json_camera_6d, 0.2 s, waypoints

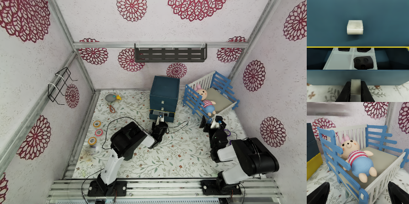R 368 105 874, 14 -74 66, 99 12 -8, 94. L 55 133 990, 16 -47 87, 98 15 -11, 15. Camera 882, 0 -64 -77
{"right": {"position": [0.368, 0.105, 0.874], "rotation": [0.016, -0.667, -0.745, 0.990, 0.118, -0.083], "gripper": 0.094}, "left": {"position": [0.055, 0.133, 0.990], "rotation": [0.078, -0.871, -0.484, 0.983, 0.148, -0.107], "gripper": 0.015}}

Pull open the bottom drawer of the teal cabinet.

{"right": {"position": [0.367, 0.104, 0.874], "rotation": [0.018, -0.666, -0.745, 0.990, 0.118, -0.082], "gripper": 0.094}, "left": {"position": [0.049, 0.163, 0.963], "rotation": [0.092, -0.898, -0.429, 0.983, 0.151, -0.104], "gripper": 0.010}}
